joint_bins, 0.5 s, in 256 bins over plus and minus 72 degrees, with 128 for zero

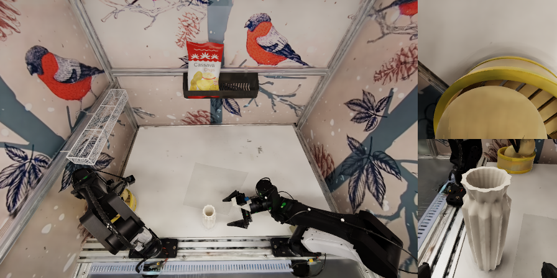R joints 46 66 19 18 -47 -21, 112 -11 141, -11 94 -32, 99 12 -1, 90. L joints 50 83 55 -52 11 102, 204 497 97, 27 2 -96, -77 -59 -23, 67. Camera -111 71 887, 64 -1 -77, -1 -100 0

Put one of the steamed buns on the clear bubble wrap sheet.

128 128 128 128 128 128 255 128 125 127 128 129 128 187
